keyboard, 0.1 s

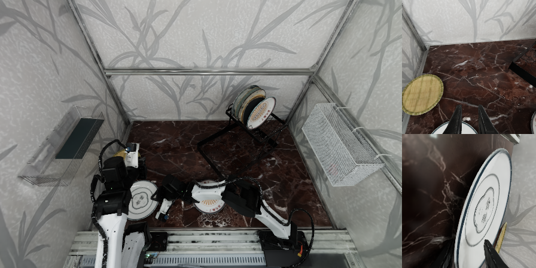R -229 872 298, -81 58 1, -58 -81 2, 36. L -252 627 378, 8 46 89, 100 0 -9, 18. Camera 897, 0 77 64, 100 0 0

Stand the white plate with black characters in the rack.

R> x4
